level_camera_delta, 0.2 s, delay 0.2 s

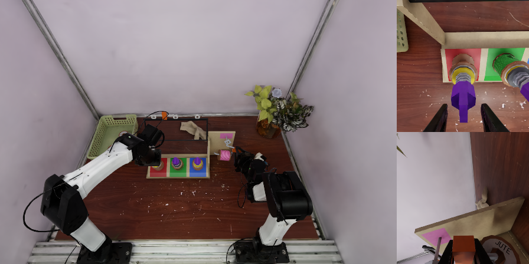R 179 776 518, -26 17 95, -17 96 -22, 20. L -211 742 444, 0 94 33, 100 0 -1, 40. Camera 900, -1 77 63, 100 1 0

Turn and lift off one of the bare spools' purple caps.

R499498503501499500480 L500500500500500500499
